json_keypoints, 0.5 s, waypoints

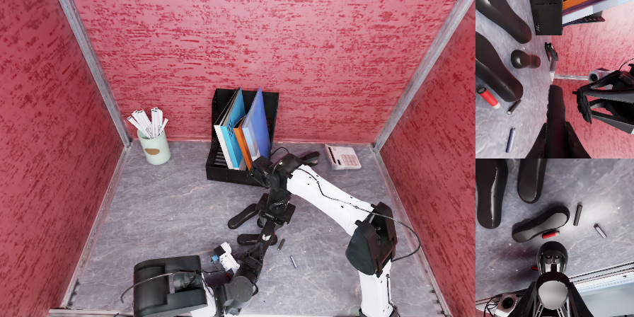R 262 -35 151, -17 8 -98, -46 -89 1, 33. L 204 2 109, 87 -47 -13, 12 -6 99, 20. Camera -111 81 910, 65 -1 -76, -1 -100 1
{"right": {"points": [282.4, -44.8, 269.0, 274.3, -11.4, 151.0, 249.8, -58.5, 151.3]}, "left": {"points": [98.8, 57.8, 124.8, 206.1, 0.5, 129.1, 201.4, 2.9, 89.2]}}

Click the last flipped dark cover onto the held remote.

{"right": {"points": [283.6, -42.8, 248.6, 272.6, -12.7, 130.6, 251.7, -54.3, 131.1]}, "left": {"points": [98.8, 57.8, 124.6, 204.9, 1.2, 118.7, 202.6, 2.4, 98.9]}}
